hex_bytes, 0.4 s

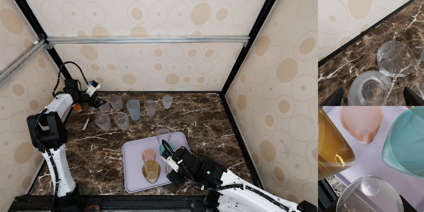R 71 701 195, -39 87 29, 61 1 79, 77. L -383 680 633, 52 63 57, 74 0 -67, 92. Camera 798, 0 77 64, 100 -1 0

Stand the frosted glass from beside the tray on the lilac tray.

80E7FF7ED8008008003A27D27DC84581281080D000
